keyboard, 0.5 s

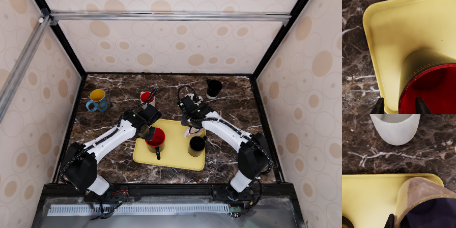R 121 867 442, 1 91 41, 99 5 -14, 8. L -108 879 370, 2 97 23, 96 5 -29, 36. Camera 997, 2 87 48, 100 -2 0

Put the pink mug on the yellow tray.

R> d5 f5 s5 x8 L> f9 w2
